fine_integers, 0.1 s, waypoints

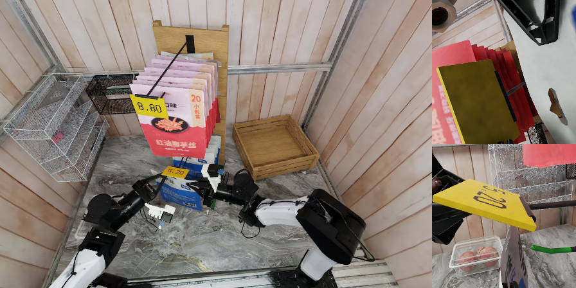R 275 57 248, 32 94 9, 95 -31 -10, 3. L 275 134 300, 68 -73 8, 38 26 -89, 2. Camera -94 -9 858, 66 -4 -75, -8 -100 -1
27534,5658,24758,-13956,-9011,-14226,299,27544,13417,30006,-2432,16784,-15074,218

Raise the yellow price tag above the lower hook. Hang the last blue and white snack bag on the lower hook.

27646,4726,24861,-14045,-8947,-14123,36,27546,13422,29991,-2418,16786,-15125,196
